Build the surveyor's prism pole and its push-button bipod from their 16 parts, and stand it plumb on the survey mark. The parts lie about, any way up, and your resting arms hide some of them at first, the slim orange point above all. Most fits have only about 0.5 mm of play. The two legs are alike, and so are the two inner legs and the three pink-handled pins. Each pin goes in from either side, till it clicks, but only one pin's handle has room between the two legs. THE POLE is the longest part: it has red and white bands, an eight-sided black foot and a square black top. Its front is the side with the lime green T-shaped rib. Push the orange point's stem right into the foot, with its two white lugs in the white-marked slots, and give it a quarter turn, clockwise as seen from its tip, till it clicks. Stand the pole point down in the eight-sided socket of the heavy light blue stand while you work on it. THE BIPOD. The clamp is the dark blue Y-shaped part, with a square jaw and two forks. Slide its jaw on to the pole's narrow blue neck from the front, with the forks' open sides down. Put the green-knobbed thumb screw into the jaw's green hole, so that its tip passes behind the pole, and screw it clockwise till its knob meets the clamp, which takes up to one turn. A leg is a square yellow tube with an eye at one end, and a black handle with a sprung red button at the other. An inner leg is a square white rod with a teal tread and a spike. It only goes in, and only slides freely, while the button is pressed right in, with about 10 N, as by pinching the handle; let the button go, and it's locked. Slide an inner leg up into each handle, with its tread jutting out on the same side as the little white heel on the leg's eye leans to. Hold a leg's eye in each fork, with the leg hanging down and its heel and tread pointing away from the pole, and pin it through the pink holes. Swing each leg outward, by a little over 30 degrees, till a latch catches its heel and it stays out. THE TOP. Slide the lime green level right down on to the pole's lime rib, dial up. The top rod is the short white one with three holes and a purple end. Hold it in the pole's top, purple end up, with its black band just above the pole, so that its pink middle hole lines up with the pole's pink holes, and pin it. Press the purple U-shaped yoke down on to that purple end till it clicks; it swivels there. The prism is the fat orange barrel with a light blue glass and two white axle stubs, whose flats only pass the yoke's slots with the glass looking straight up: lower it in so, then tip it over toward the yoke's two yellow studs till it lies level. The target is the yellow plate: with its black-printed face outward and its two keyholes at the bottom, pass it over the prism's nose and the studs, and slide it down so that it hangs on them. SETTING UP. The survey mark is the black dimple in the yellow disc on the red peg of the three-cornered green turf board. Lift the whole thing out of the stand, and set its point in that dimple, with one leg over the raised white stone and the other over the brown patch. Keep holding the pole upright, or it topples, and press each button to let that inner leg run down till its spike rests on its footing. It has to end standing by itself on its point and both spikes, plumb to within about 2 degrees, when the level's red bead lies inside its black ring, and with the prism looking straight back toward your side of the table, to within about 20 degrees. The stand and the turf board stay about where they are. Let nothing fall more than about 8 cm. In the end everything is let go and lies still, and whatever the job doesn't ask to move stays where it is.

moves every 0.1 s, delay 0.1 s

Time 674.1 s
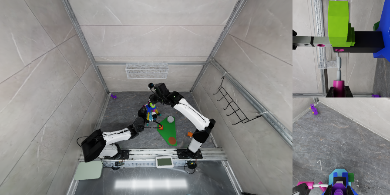C550 R508643369454566560580500561019 L495661359513500599498600500013

hold
hold
hold
hold
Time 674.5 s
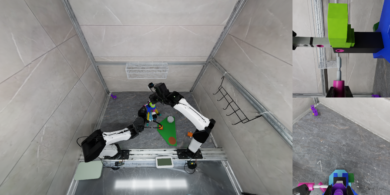C550 R508643369454565560580500561019 L495661359513500599498600500013

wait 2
R500502500
R500503500500501499490
R500504500
R501505500
R501506500
R501506500
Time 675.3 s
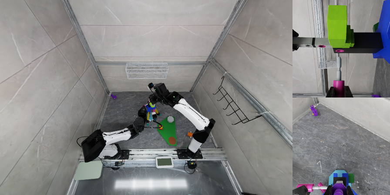C550 R508644370454565561580500560019 L495661359513500599498600500013

R502507500
R501508500
R501509500
R501511501498501498490
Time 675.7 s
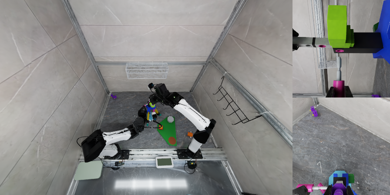C550 R508644370454564561580500560019 L495661359513500599498600500013

R501512501498501498490
R500513501498501497490
R500514501498501497490
R500500500500500500490
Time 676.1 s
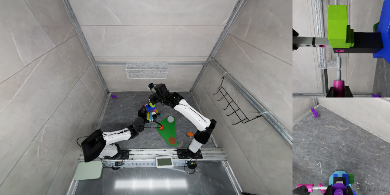C550 R508644370453564561580501560019 L495661359513500599498600500013

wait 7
R500501500499500499490
hold
hold
R500501500498500499490
hold
R499502501498501499490
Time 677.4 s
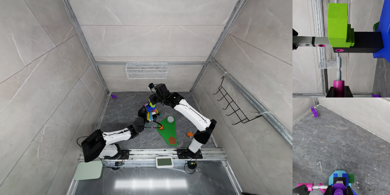C550 R508643369454564561580501560019 L495661359513500599498600500013

R499503500
R500504500498501498490
R500504500498500498490
R500504500498500498490
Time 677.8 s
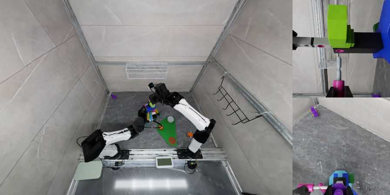C550 R508643370454565560580501560019 L495661359513500599498600500013

R501504499498500498490
R501503499
R501502499498500498490
hold
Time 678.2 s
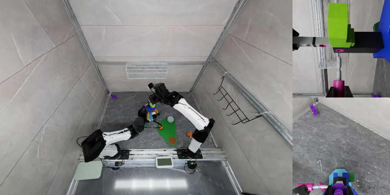C550 R508644370455567559580501560019 L495661359513500599498600500013

hold
R500501500
R500500500499501499490
hold
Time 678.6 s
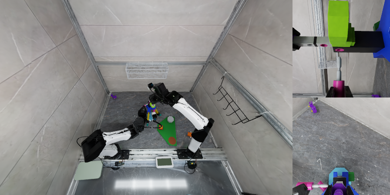C550 R508644370456568559580501560019 L495661359513500599498600500013

hold
hold
hold
hold
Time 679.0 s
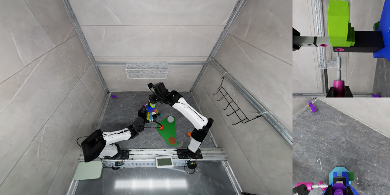C550 R508644370457568559581500559019 L495661359513500599498600500013

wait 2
R500501500
hold
R500502500
R500503500
R500503500
R500504500
R500505501
R500506501
R500506501
R500506501
R500505500499500500490
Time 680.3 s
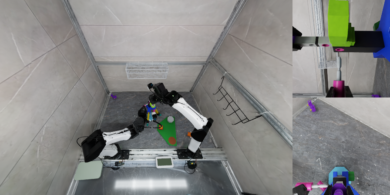C550 R508645370457569558581500559019 L495661359513500599498600500013

R500505500
R500504500
R500505500
R500506500
R500506500
R500506501
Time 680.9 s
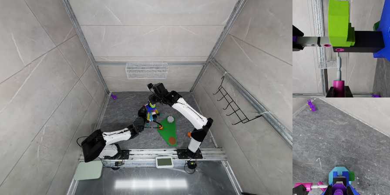C550 R508646370457569558581500559019 L495661359513500599498600500013

R500506500
R500506500
R500506500
R500505500
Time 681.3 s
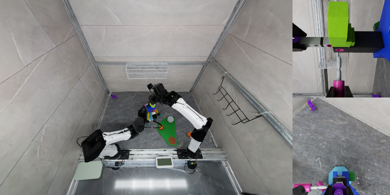C550 R508647370457569558581500559019 L495661359513500599498600500013

R501506499
R501507499
R501508499
R501508500
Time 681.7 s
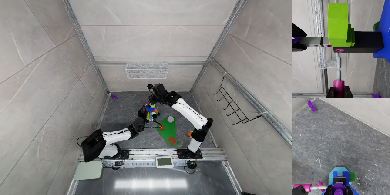C550 R508647370457569559581501559019 L495661359513500599498600500013

R500509500
R500510500
R500511500498500499490
R500500500500500500490
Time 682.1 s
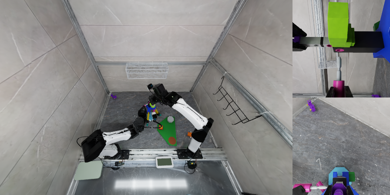C550 R508647370457568559581501559019 L495661359513500599498600500013

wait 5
R500501500
hold
R500502500499500499490
R500502500
R500503500
R501503500498500499490
R501504500
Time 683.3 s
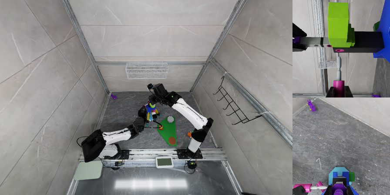C550 R508647370457569559581500559019 L495661359513500599498600500013

R501504500498501499490
R501504499
R501502499498501499490
hold
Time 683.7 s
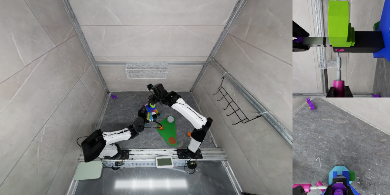C550 R508648370458570558581501558019 L495661359513500599498600500013

R501502499
R501503499
R501503499
R501503499
R501504499
R501505499
R501506499
R501506499
R501507499
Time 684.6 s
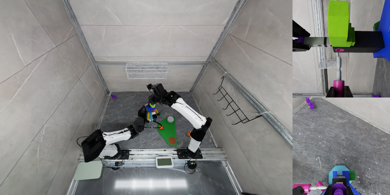C550 R508648370458571557582501558019 L495661359513500599498600500013

R501506499
R501506499
R501505499
R501505499
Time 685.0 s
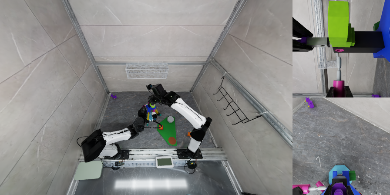C550 R508649370459571557582501558019 L495661359513500599498600500013

R501504499
R501503499
R501502500
R501502500
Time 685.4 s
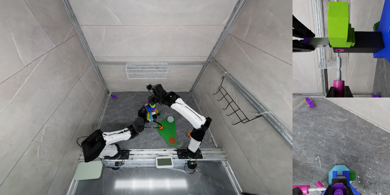C550 R507650370459571557582501558019 L495661359513500599498600500013

hold
R501501500
hold
hold
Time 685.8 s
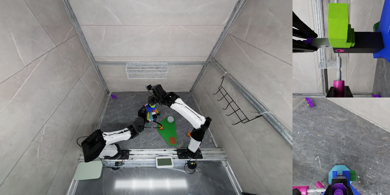C550 R507651370459571557582501558019 L495661359513500599498600500013

R501498499
R501498499
R501498499
R501498499
R501498499
R501498500
hold
R501498500
R500498499
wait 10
R500498500501500501490
hold
R500498500
R500498500
R500498500501500502490
R500497500
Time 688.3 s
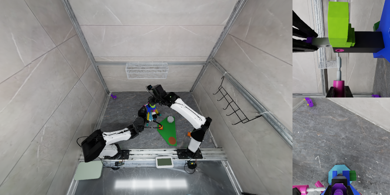C550 R508651370459571557582501558019 L495661359513500599498600500013

R500497500
hold
R499503501
R499503501
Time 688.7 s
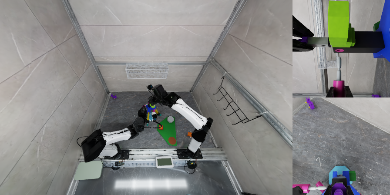C550 R508650370458570558581501558019 L495661359513500599498600500013

R498503501
R498503501
R499503501
R499503501
R498503501
R498503500
R499503501
R499503501
R499503501
R499503500
R499503501
R499503501
R499502501
R499503501
R499502501
R499502501
R499502501
R499502501
R499502501
R499502501
R500502501
R499502501 L500500501
R499502500 L501500502
R499502500 L502500503501501500490
R500502501 L502500504
R500502501 L503500505501502501490
R500502500 L503500505
R499502500 L503499504
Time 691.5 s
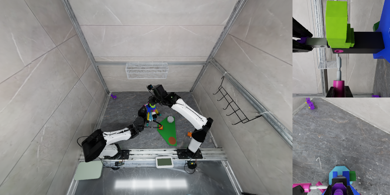C550 R508650370458570558581501558019 L495661360514500599498600500013

R499503500 L503499502
R500503501 L503498502
R500502501 L502498502
R500503500 L502498502
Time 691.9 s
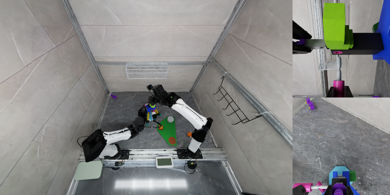C550 R508650370457569558581501558019 L496661360515500599497600500013

R499502500 L501498501
R500502500 L501497501
R500502500 L500497500
R500502500 L500498500
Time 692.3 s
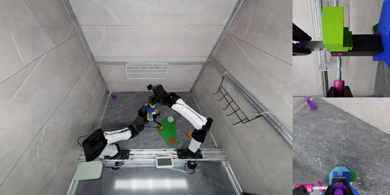C550 R508650370457569558581501558019 L496661360515500599497600501013

R500502500 L500498500
R501502500
R501502499
R500502499
R500502499
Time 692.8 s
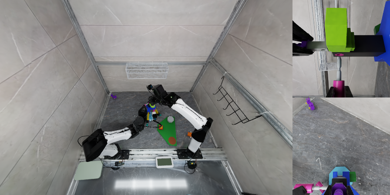C550 R507650370457569558581501558019 L496661360515499599498600501013

R501502499
R501502500 L500500500
R501502499
R501502499 L501500501
R501502499 L501500502
R501502499 L502500502
R501502499 L502501503
R501502499 L502502503
R501502499 L502502503500501500490
